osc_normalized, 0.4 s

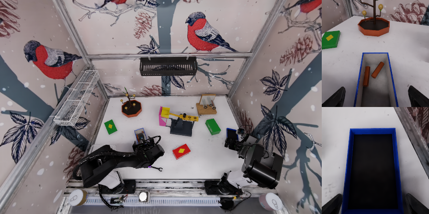R 274 -456 14, 62 -17 -77, -28 -96 -2, 89. L 261 179 86, 86 33 -38, 36 -93 0, 87. Camera -121 34 899, 64 2 -77, 1 -100 -2

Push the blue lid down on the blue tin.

[-0.006, 0.008, -0.007, 0.002, 0.018, 0.000, -1.00, -0.001, 0.002, 0.000, 0.004, 0.002, 0.000, -0.94]
